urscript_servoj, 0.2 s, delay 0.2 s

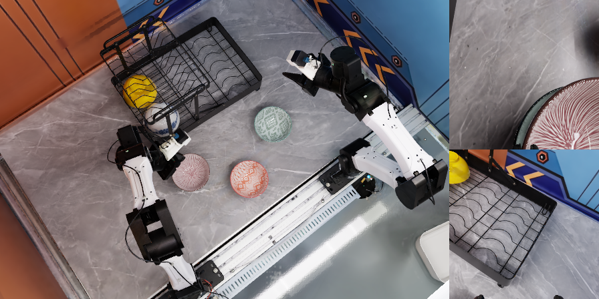R joints -5 50 50 -30 -20 -27, 300 -271 275, 84 28 -46, 42 -88 24, 39. L joints -15 111 77 -52 41 71, 326 105 85, -11 -65 -75, -99 0 15, 6. Camera -53 215 1426, 23 -17 -96, -60 -80 0
servoj([-0.0852, 0.8672, 0.8684, -0.5213, -0.3507, -0.4652]) # right
rq_move(148) # right
servoj([-0.2548, 1.9432, 1.3477, -0.9103, 0.7206, 1.2336]) # left
rq_move(240) # left

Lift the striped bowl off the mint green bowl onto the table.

rq_move(147) # right
servoj([-0.2187, 1.8387, 1.5230, -1.2428, 0.6946, 1.3070]) # left
rq_move(255) # left
